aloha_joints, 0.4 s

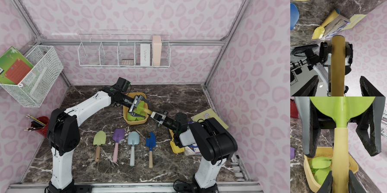R joints 15 106 29 75 -40 -32, 368 -94 152, 57 82 -4, 72 -48 50, 24. L joints -30 122 104 -40 60 -93, 356 -70 199, -22 -88 -41, 78 -42 48, 69. Camera -45 -59 803, 64 -1 -77, -1 -100 0
[-0.522, 2.126, 1.811, -0.700, 1.054, -1.622, 0.73, 0.258, 1.849, 0.505, 1.316, -0.697, -0.558, 0.26]

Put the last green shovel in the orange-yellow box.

[-0.525, 2.123, 1.788, -0.673, 1.024, -1.645, 0.30, 0.259, 1.847, 0.504, 1.311, -0.691, -0.553, 0.00]
